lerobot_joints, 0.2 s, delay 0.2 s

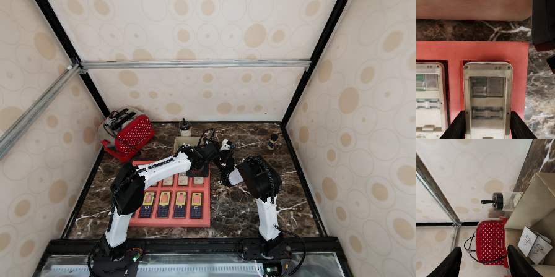R joints 27 119 49 70 -5 90, 465 -52 138, 85 52 0, 0 0 -100, 56. L joints -49 120 99 -56 -13 -49, 320 -18 84, 31 -2 -95, -1 -100 2, 48. Camera -129 -55 885, 64 -1 -77, -1 -100 0
{"right_j1.pos": 27.5, "right_j2.pos": 119.0, "right_j3.pos": 49.1, "right_j4.pos": 69.8, "right_j5.pos": -4.6, "right_j6.pos": 89.7, "right_grip.pos": 59, "left_j1.pos": -49.4, "left_j2.pos": 119.8, "left_j3.pos": 98.6, "left_j4.pos": -56.2, "left_j5.pos": -13.0, "left_j6.pos": -48.6, "left_grip.pos": 51}

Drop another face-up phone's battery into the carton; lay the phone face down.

{"right_j1.pos": 27.5, "right_j2.pos": 119.0, "right_j3.pos": 49.1, "right_j4.pos": 69.8, "right_j5.pos": -4.6, "right_j6.pos": 89.7, "right_grip.pos": 60, "left_j1.pos": -49.3, "left_j2.pos": 120.9, "left_j3.pos": 97.6, "left_j4.pos": -56.2, "left_j5.pos": -12.7, "left_j6.pos": -48.0, "left_grip.pos": 65}
